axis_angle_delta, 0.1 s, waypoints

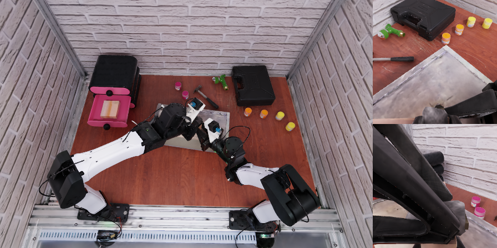R 324 -59 184, 70 71 -1, 71 -70 -1, 20. L 323 -54 231, 59 -61 -53, -72 -69 1, 22. Camera -94 -28 961, 48 2 -88, 6 -100 1

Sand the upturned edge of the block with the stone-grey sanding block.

right position: 0.0 0.0 -0.4; rotation: -0.63 0.78 -0.01 1.6; gripper: 0.5
left position: 2.5 3.0 -1.1; rotation: 0.84 0.42 0.34 1.3; gripper: 0.5
